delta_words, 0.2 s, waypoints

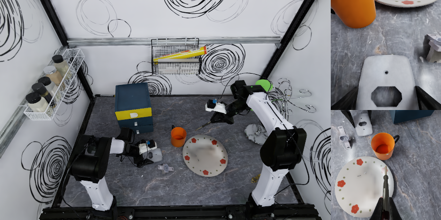R 242 678 503, -59 81 4, 7 0 100, 9. L -77 869 409, 71 69 14, 19 1 -98, 84. Camera 886, 1 77 64, 100 -1 0

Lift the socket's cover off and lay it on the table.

R right 0 tipaway 0 close 9 L right 3 down 4 near 4 tipaway 1 cw 1 tipright 2 close 5
